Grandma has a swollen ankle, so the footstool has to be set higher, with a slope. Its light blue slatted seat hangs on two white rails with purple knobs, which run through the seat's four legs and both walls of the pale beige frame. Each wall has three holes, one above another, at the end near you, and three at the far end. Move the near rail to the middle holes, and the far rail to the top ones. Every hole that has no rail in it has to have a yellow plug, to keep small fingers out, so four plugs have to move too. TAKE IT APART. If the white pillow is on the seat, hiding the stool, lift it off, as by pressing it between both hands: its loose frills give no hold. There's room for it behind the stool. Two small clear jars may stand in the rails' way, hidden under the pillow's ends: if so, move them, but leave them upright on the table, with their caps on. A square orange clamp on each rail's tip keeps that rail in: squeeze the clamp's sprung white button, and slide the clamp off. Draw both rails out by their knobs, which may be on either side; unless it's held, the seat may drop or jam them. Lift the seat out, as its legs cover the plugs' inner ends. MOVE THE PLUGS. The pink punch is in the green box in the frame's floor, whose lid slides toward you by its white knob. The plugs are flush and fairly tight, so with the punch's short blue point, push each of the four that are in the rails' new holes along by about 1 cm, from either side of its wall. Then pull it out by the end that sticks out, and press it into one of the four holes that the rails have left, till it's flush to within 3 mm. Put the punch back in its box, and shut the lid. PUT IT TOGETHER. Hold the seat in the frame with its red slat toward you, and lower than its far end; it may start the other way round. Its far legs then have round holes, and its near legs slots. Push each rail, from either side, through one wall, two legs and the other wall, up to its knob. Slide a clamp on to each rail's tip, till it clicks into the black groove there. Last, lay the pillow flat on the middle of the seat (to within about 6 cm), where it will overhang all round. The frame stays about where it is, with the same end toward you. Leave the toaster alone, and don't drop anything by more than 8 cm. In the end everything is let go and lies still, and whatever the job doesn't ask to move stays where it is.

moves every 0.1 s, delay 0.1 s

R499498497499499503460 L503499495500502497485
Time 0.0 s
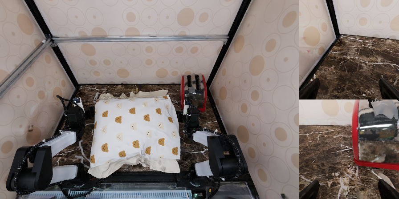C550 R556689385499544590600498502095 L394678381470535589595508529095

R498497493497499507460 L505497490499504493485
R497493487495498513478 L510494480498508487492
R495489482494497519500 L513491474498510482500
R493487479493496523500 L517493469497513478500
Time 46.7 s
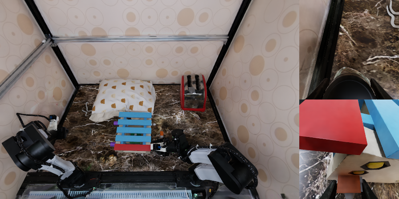C550 R504705330415547523502459591038 L357709356493577563599499513065

R500501499500500500490
R500501499499500500490
R501501500500500500490
R501501500500500500495
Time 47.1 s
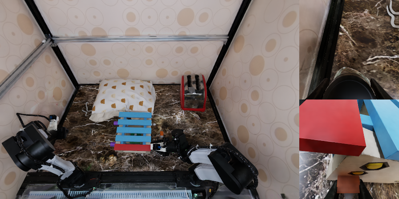C550 R503704330415547523503459591031 L357709356493577563599499513065

R501501500500500500495
R503501500500500500495 L501493495
R506502500499500500505 L502487490
R510503499 L502475488
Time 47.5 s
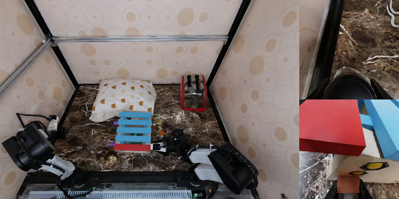C550 R504704330415547523503459591031 L357709355493578562599498513065

R514503498 L502463490
R512503498 L503468495501503501500
R511503498 L501468498501503501500
R510502498 L501471498
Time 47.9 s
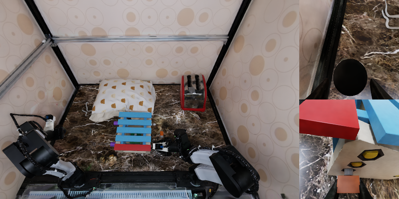C550 R506704330414546523503460592031 L358702352493578562599498514065

R510502498 L501470498
R509502498 L500470499502502502500
R508502498 L500473500502502502500
R506502498 L501479500502502502500
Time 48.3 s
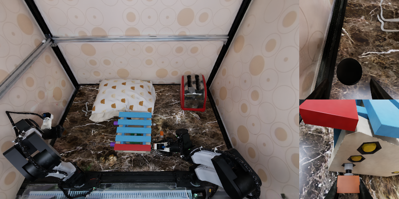C550 R508704330414546523503460592031 L358697351494578562599497514065

R507501497 L500480500502502502500
R508501497 L499479501502502503500
R509501496 L498476502503502504500
R509502495 L497475502503502504500
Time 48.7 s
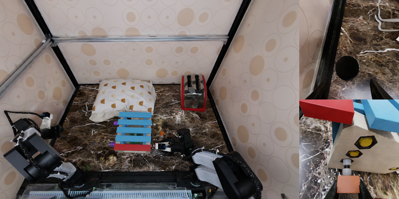C550 R510704331415547524504459591031 L359694350495579561599496514065

R508502494 L497477502503502504500
R505502494499497500500 L497480502503502503500
R502502493499497500500 L498484502503502503500
R501501494499497501500 L498485502503502503500
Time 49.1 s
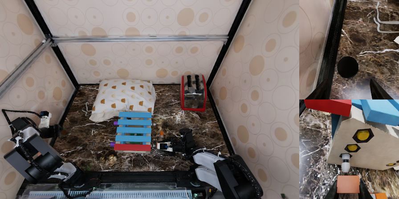C550 R513704331415547525504459591031 L359692350495579561599496514065

R501501495 L498485503503502504500
R501501495 L497485504503502504500
R500502495 L497486504503501504500
R500502496 L498491503502501503500
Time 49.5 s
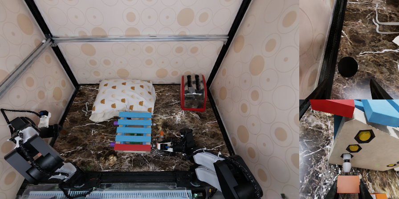C550 R513704330414546524503458591031 L358690350494578562599497513065

R500502497 L500497501
R501502498
hold
hold
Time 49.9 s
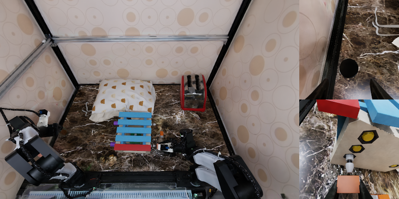C550 R513704329414546523502459591031 L358688350493577563599499512065

hold
R508501501497500500500
R516502501495500500500
R515504502489500500500
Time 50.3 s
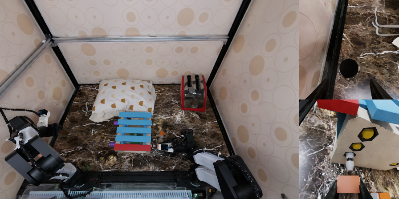C550 R514705330414546523504461592031 L358688350493577563599499512066

R507503501484497501500
R502504501480496502500
R501505501478497502500
R502505500478498502500
